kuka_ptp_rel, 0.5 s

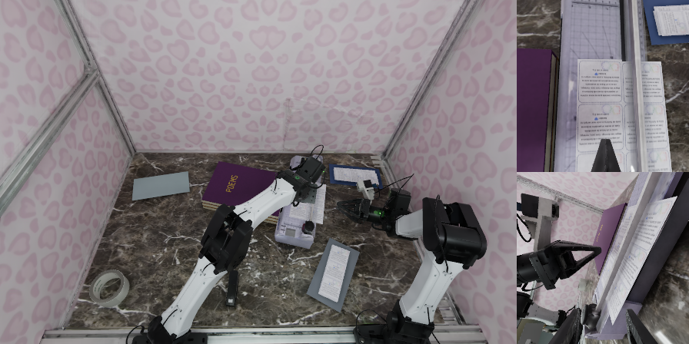R joints -15 113 44 35 -79 36, 389 -233 106, 39 91 -12, 27 -24 -93, 43. L joints -46 140 128 -45 -10 -27, 445 -108 106, 49 -27 -83, -31 -94 12, 0. Camera -112 101 889, 65 -5 -76, -5 -100 3

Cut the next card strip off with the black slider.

R: PTP_REL {A1 13.56, A2 -19.77, A3 -11.55, A4 2.05, A5 19.44, A6 -47.01}
R: GRIP(70.1)
L: PTP_REL {A1 1.92, A2 3.23, A3 0.45, A4 -0.72, A5 8.20, A6 -2.49}
